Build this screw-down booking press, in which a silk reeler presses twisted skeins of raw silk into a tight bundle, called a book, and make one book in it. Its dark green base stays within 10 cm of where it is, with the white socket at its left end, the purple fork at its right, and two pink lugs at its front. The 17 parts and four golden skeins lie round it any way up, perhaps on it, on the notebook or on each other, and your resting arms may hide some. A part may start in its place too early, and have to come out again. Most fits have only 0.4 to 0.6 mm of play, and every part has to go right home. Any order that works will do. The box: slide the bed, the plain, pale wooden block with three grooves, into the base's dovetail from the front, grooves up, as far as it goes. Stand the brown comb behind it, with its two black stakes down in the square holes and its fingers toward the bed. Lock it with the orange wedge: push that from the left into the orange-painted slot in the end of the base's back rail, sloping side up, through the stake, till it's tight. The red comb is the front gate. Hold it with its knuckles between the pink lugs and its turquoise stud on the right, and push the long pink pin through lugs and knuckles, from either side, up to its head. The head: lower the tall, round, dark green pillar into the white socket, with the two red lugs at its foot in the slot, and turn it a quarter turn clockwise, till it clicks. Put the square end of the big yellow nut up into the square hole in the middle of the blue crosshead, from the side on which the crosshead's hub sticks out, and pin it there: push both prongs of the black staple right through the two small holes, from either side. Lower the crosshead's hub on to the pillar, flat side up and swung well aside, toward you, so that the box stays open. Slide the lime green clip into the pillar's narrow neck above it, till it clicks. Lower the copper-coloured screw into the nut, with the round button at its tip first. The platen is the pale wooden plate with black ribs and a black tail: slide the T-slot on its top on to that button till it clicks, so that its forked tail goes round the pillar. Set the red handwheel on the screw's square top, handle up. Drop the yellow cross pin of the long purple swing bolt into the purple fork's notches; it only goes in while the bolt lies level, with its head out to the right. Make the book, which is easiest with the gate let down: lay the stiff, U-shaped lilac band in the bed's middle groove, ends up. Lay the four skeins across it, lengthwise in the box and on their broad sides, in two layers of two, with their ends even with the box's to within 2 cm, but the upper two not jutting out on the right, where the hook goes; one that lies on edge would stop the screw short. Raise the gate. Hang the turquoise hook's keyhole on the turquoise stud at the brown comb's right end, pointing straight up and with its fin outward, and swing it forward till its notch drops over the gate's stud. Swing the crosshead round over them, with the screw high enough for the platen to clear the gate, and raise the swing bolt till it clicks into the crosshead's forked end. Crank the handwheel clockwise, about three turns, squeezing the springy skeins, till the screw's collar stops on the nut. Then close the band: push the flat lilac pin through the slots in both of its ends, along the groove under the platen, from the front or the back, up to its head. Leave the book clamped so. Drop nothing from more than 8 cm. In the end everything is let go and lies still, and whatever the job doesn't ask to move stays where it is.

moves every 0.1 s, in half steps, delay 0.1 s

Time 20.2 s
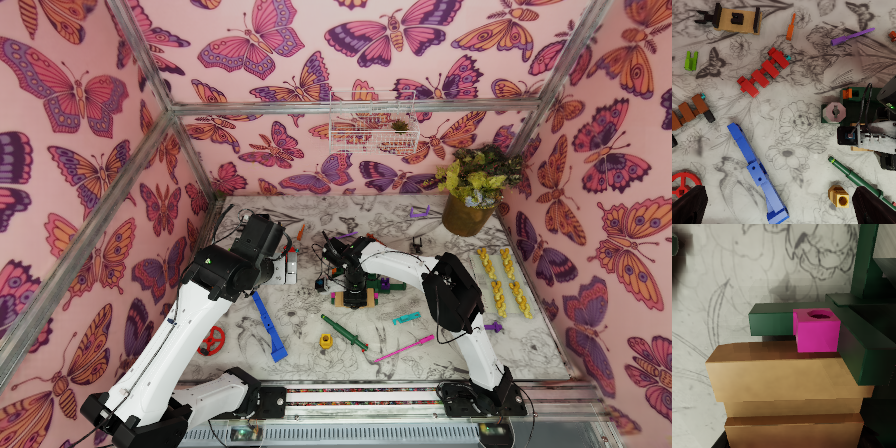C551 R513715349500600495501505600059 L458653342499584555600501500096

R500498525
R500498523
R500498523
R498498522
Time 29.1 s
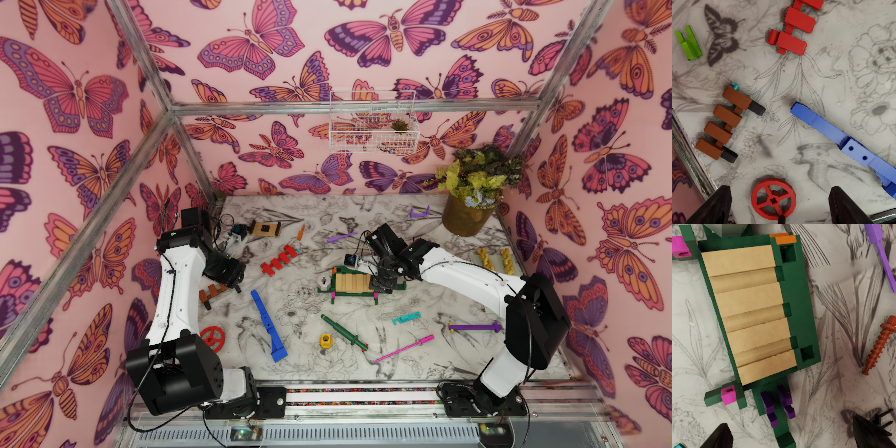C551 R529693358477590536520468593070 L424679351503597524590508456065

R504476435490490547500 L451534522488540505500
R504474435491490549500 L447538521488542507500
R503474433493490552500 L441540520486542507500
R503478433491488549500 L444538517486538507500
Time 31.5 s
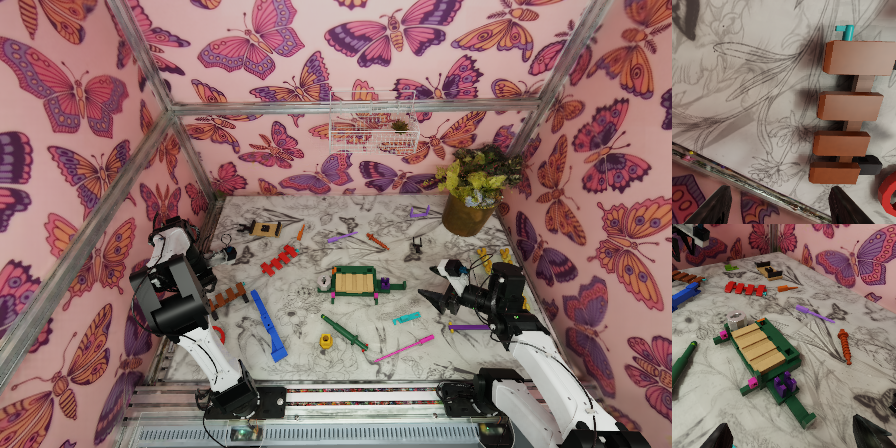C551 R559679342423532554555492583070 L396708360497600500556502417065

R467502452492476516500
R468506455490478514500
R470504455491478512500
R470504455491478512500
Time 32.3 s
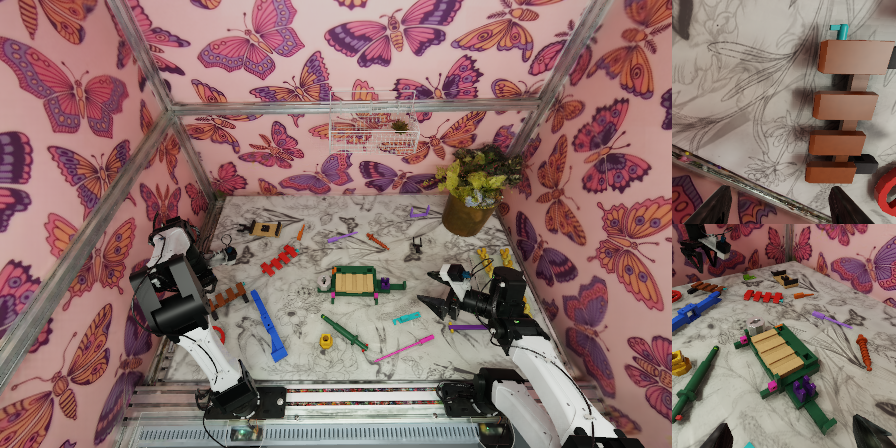C551 R556679338417528548549498587070 L397708360498600499556501417065

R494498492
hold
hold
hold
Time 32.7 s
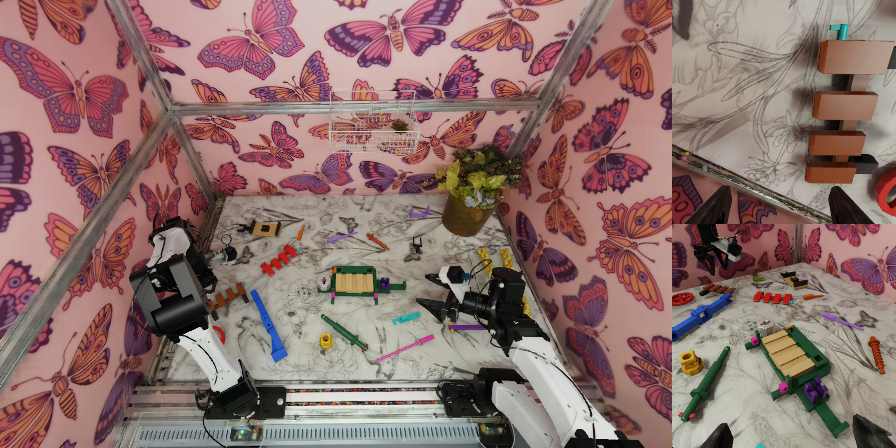C551 R555679336415527545547500589070 L397708360498600499556501417065

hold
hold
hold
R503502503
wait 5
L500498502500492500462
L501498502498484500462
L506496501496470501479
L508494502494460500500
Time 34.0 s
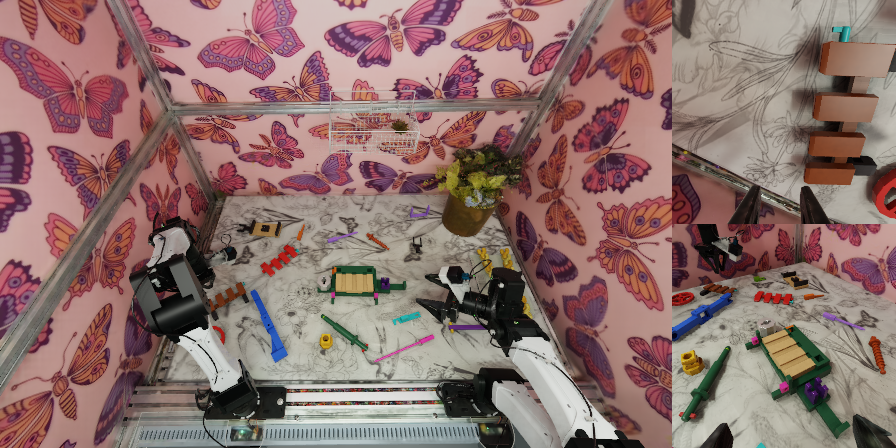C551 R555679336415527545546500589070 L397708359498600499559500419028

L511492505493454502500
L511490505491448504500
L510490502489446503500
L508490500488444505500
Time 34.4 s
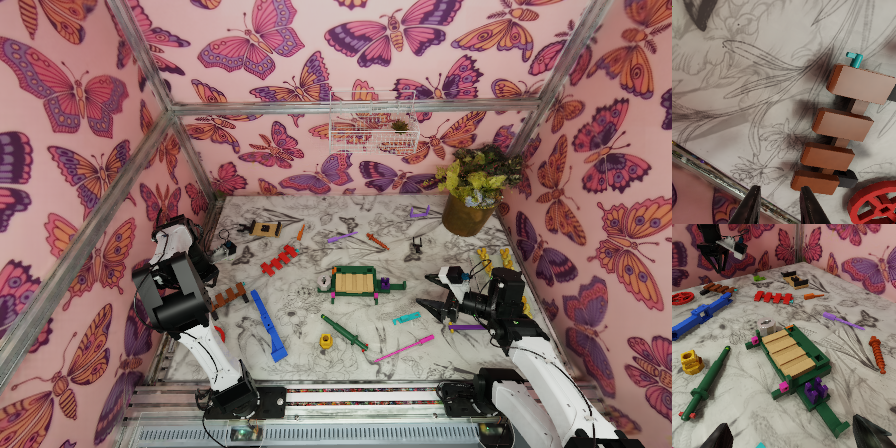C551 R555679336415528545546500589070 L399707360499600496574497433028

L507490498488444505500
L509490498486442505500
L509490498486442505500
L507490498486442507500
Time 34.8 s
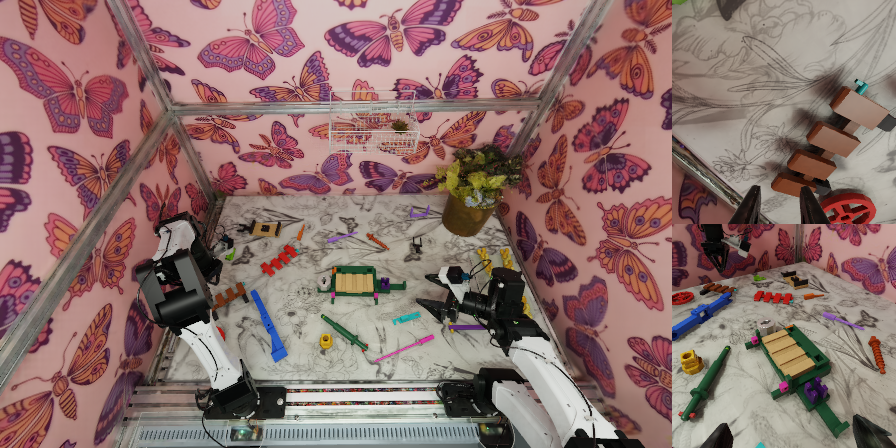C551 R555679336415528545546499589070 L400707361501600491589495455028

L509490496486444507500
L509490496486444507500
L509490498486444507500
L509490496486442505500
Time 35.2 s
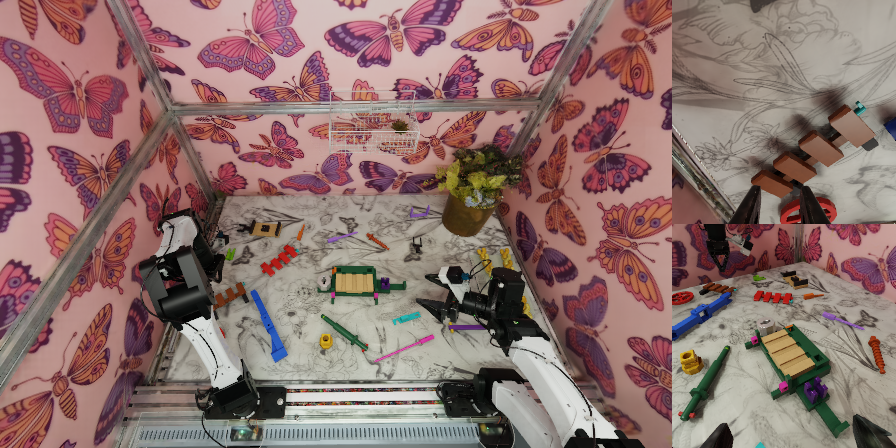C551 R555679336415528545546499589070 L402706361503599486598494480028

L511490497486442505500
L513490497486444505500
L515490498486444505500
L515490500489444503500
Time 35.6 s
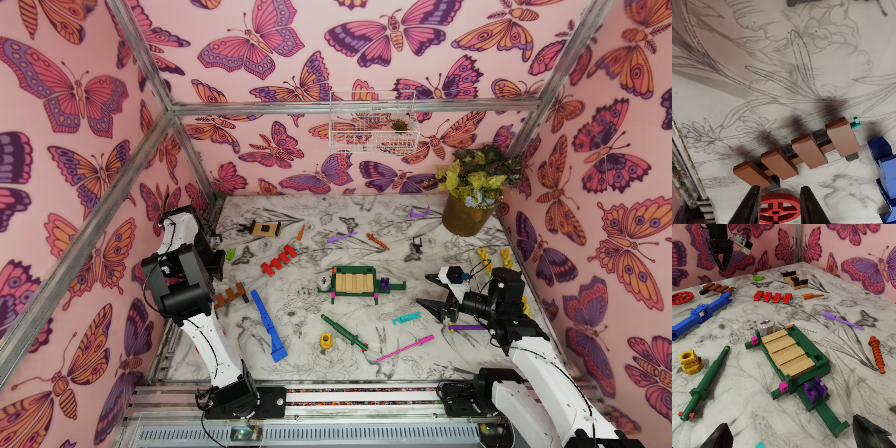C551 R555679336415528545546499589070 L403705361506598482600495507028

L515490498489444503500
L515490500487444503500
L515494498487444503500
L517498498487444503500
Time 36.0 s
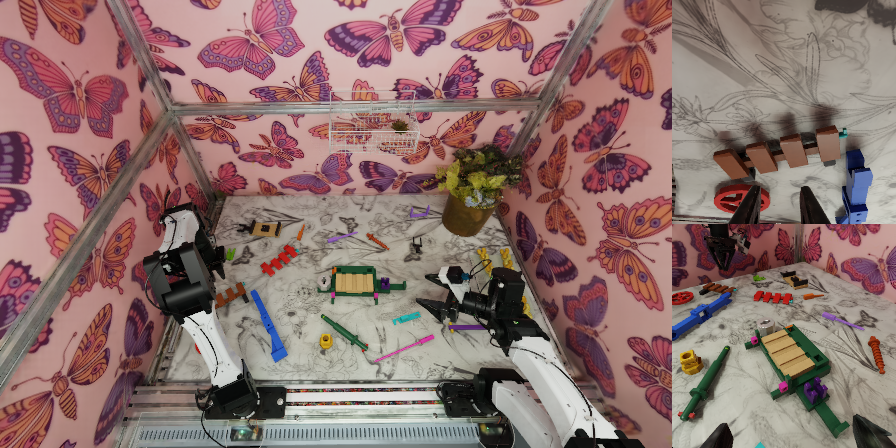C551 R555679336415528545546499589070 L405704361511597479594496533028

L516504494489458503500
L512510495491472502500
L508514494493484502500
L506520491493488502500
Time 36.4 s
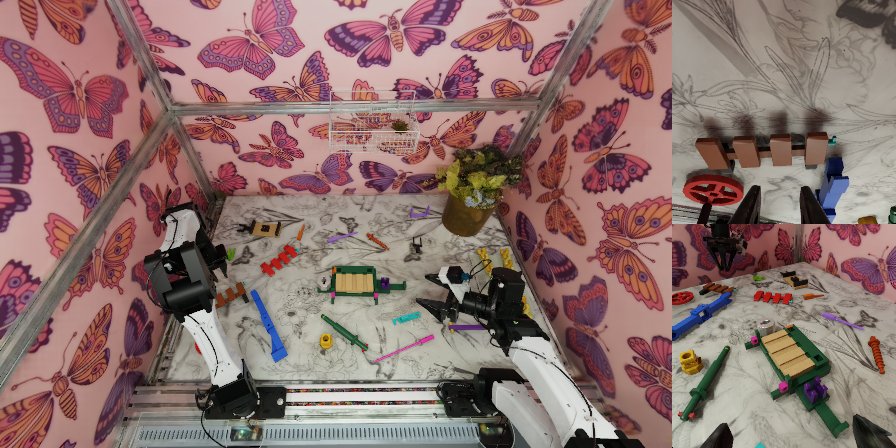C551 R555679336415528545546499589070 L407705361514597479586498550028

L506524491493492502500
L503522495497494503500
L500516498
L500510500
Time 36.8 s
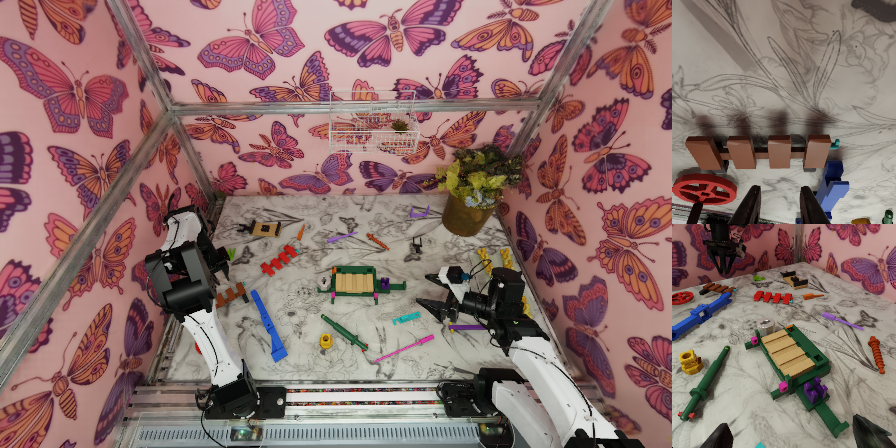C551 R555679336415528545546499589070 L408707360516596477584499554028

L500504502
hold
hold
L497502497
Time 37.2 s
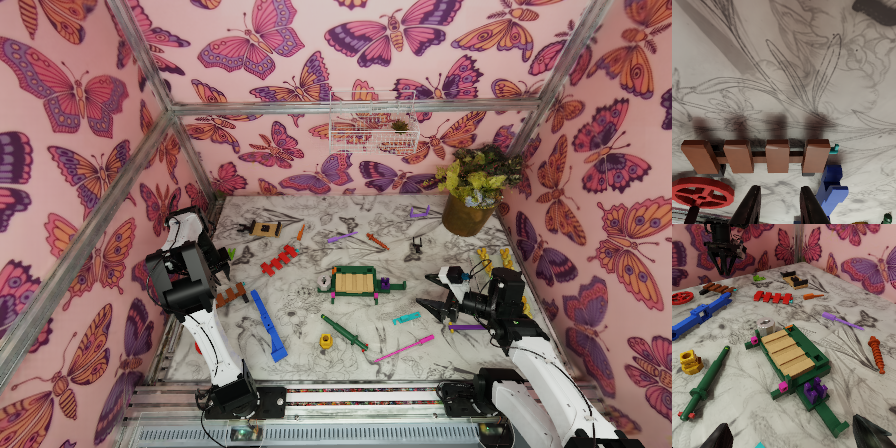C551 R555679336415528545546499589070 L408708360516596478584499555028

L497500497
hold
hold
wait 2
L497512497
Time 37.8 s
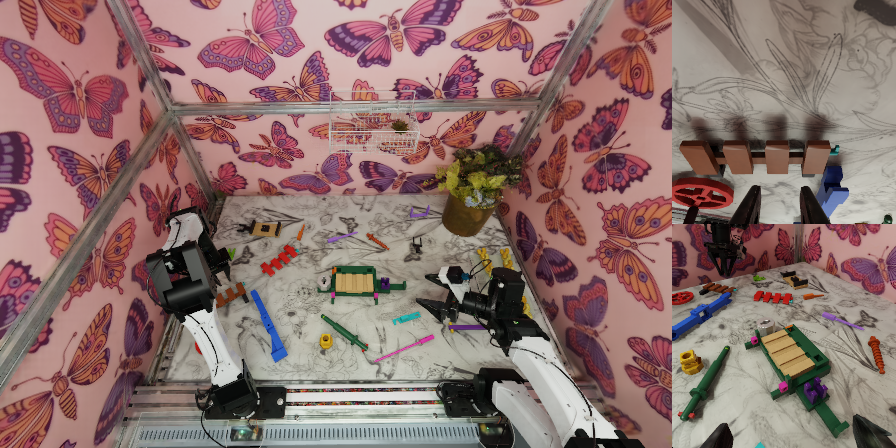C551 R555679336415528545546499589070 L408708360515596477584500555028

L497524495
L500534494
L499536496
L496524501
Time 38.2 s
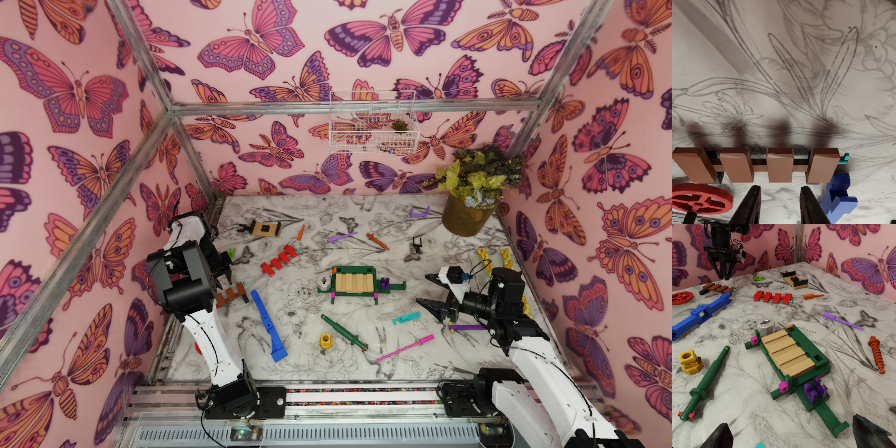C551 R555679336415528545546499589070 L408712358515596476584500555028

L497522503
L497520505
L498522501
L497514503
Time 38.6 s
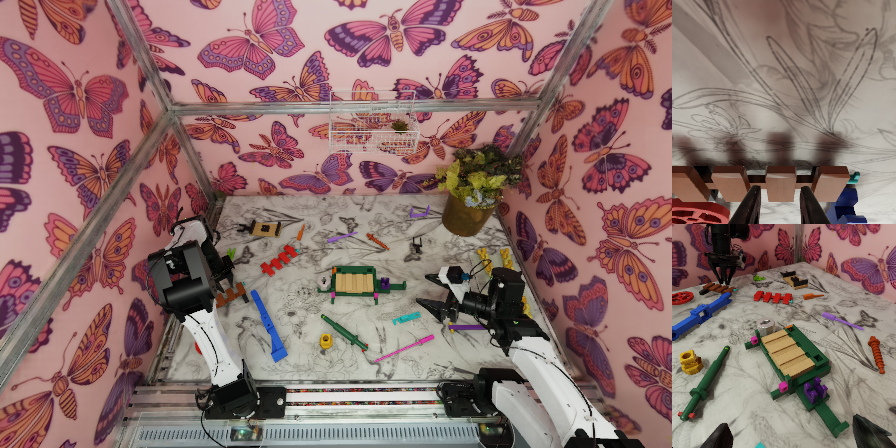C551 R555679336415528545546499589070 L409716357515596476584500555028

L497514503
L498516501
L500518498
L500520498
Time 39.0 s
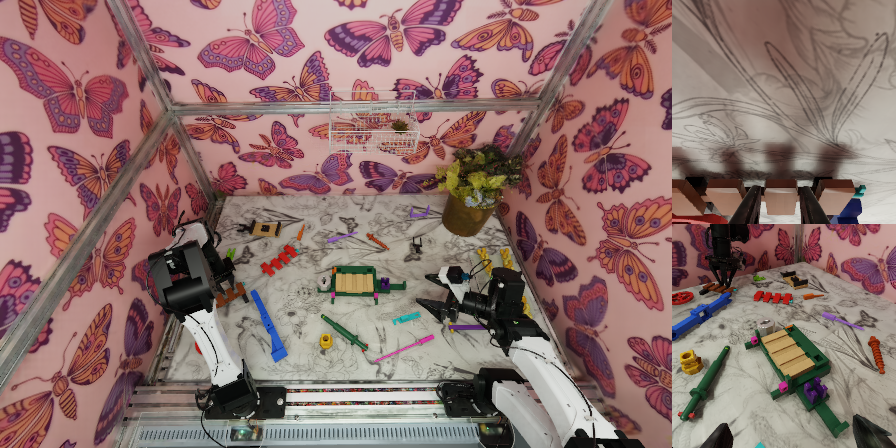C551 R555679336415528545546499589070 L409718357515596477584500555028

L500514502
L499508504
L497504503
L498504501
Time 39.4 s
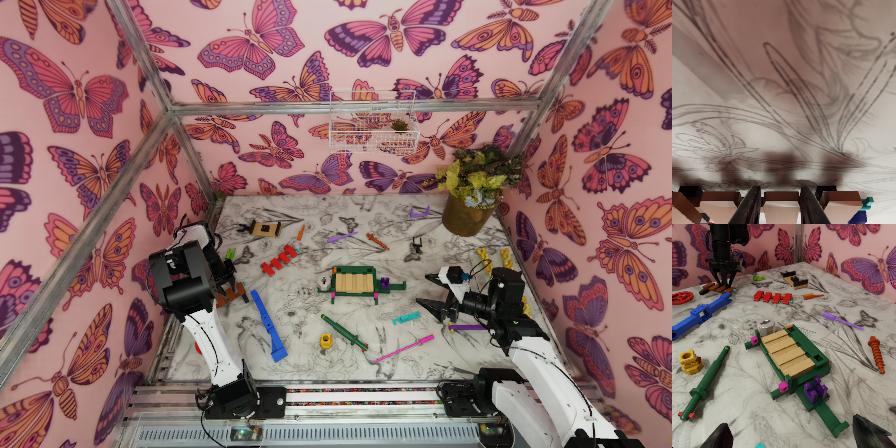C551 R555679336415528545546499589070 L409720357515596477584500555028

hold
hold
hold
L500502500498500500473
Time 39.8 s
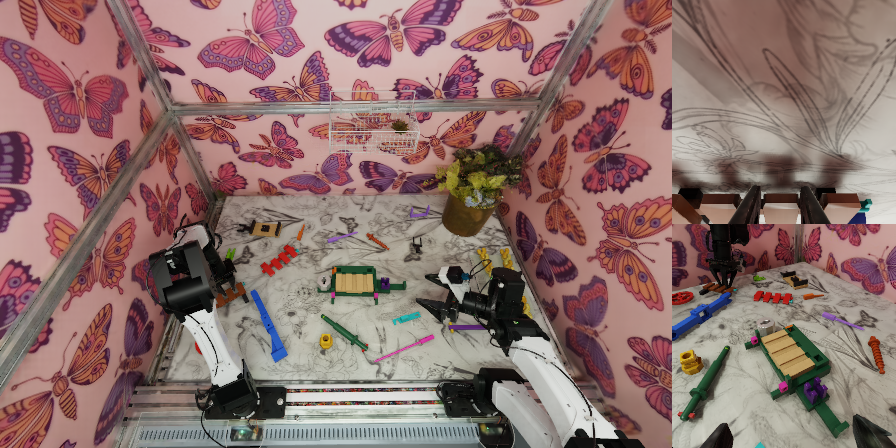C551 R555679336415528545546499589070 L409720357515596478584500555028

L500502500498500500473
L500502500498500500481
L500502500498500500481
L500502500498500500481
L500480500
L500460498
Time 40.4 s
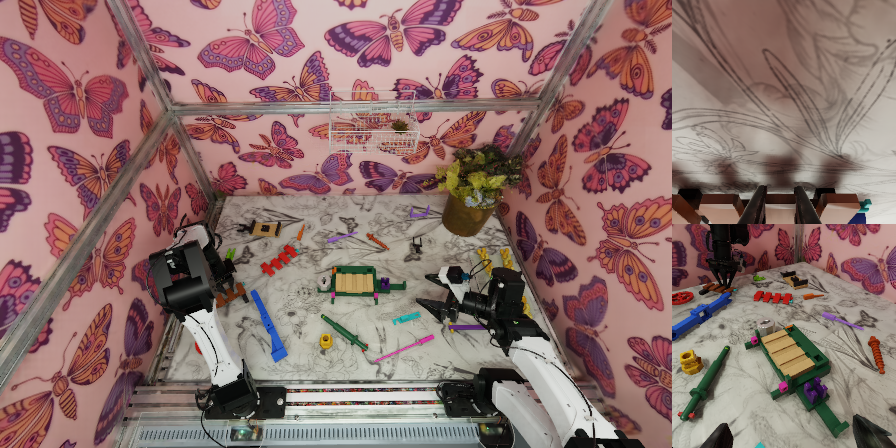C551 R555679336415528545546499589070 L409720357515596477584500555020

L507428498502502500490
L515400498506502501490
L542400496519506507490
L568406499530508510490
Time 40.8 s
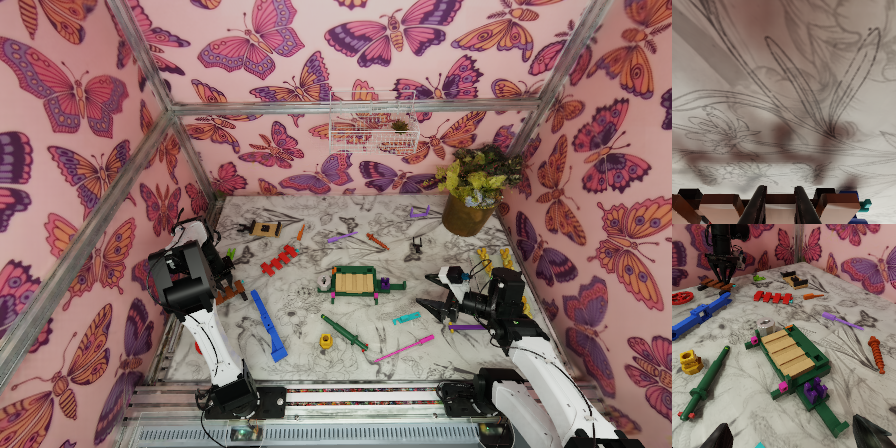C551 R555679336415528545546499589070 L409714358515596477584500554020

L573426498533508508490
L575446505537508509490
L573460515543506509490
L564464516541504509490
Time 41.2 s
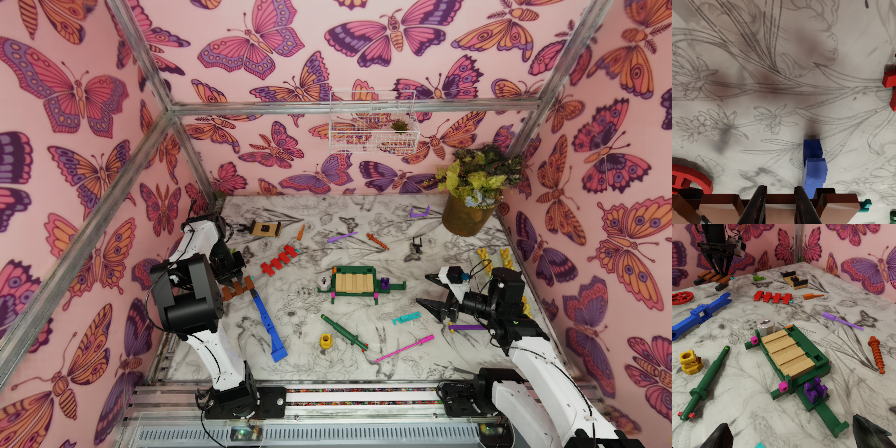C551 R555679336415528545546499589070 L421705356509599487588498548020

L568456524547506508490
L571454529551506509490
L564460525546504508490
L568456526547504508490
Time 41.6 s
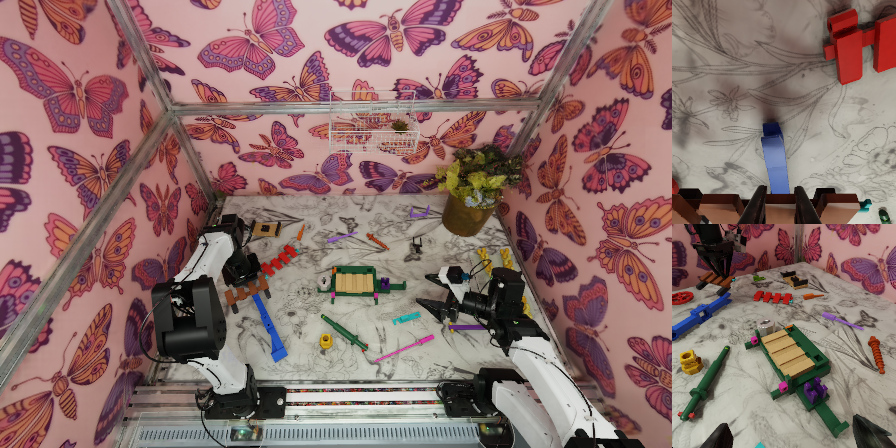C551 R555679336415528545546499589070 L433702355505600503591494542020

L567454530551504509490
L558458523547502510490
L565454527549504509490
L567452530551502509490
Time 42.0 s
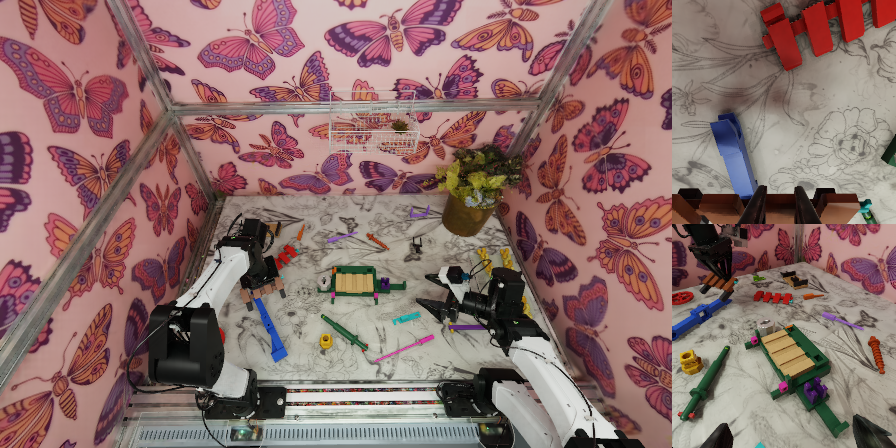C551 R555679336415528545546499589070 L446698355500598521594492534020

L560456530548502506490
L566454531550502505490
L567452536554502506490
L561454536550500505490
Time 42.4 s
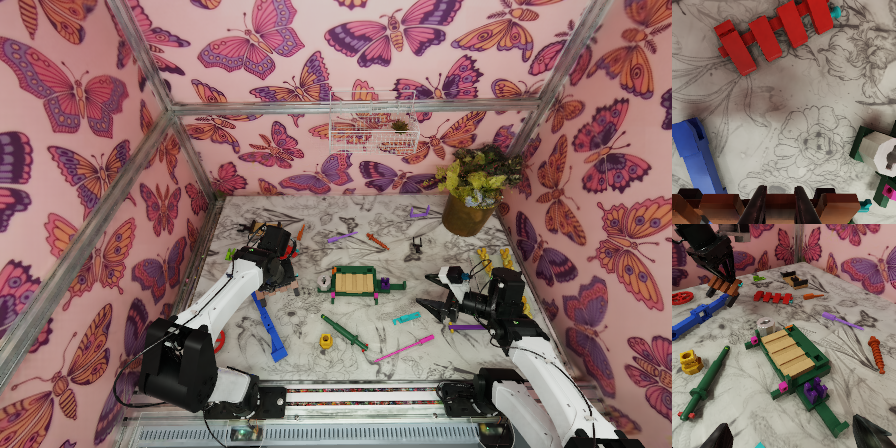C551 R555679336415528545546499589070 L456696356498594535596492527020

L569452538553502503490
L571450545555500504490
L563454543553500503490
L572454543553502501490
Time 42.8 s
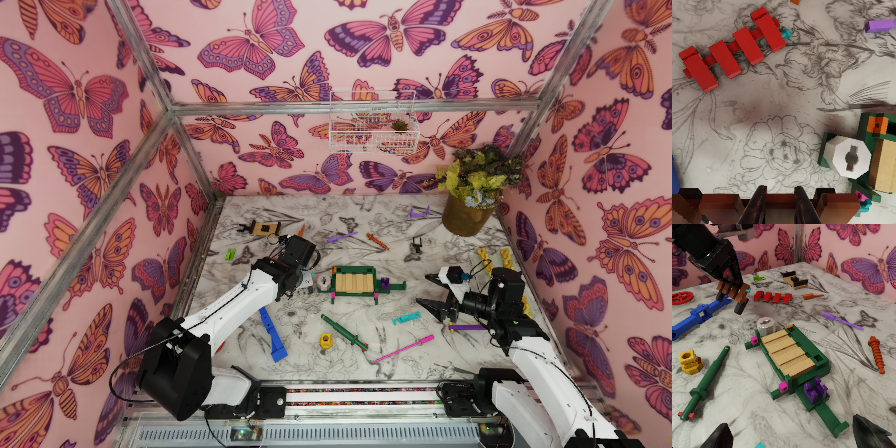C551 R555679336415528545546499589070 L468694358496586551598493519020

L572460548553500501490
L569464545551500501490
L577462545551502501490
L579456547554502499490
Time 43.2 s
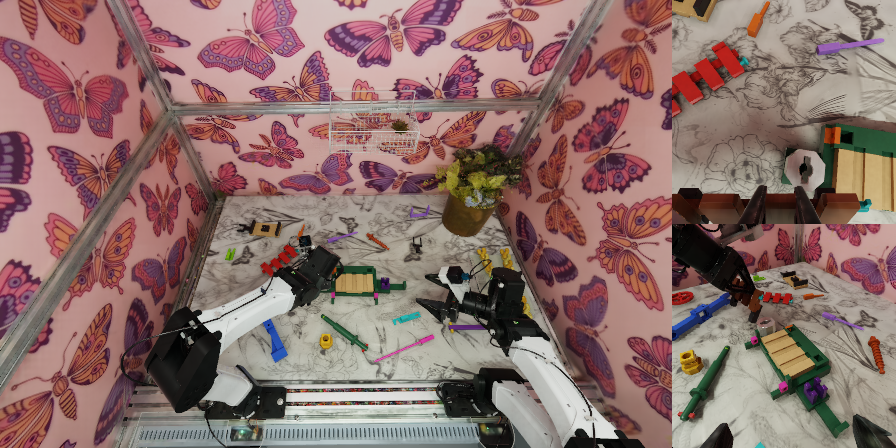C551 R555679336415528545546499589070 L480693361496575565599495512020

L575454544552500499490
L580452543552502497490
L582448544554504497490
L578446541552504497490
